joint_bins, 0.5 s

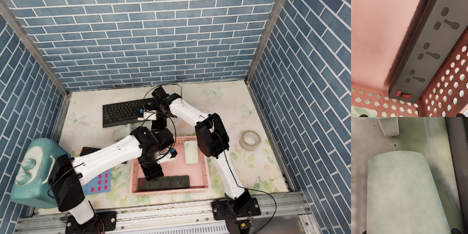R joints 32 134 115 -50 -22 -53, 420 32 63, 7 49 -87, 100 -4 6, 69. L joints -58 101 85 -79 4 10, 153 43 122, -10 4 -99, -92 -38 7, 75. Camera -119 -46 904, 57 -4 -82, -9 -100 -1

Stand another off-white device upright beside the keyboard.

128 129 128 128 128 128 80 123 143 142 126 133 156 208
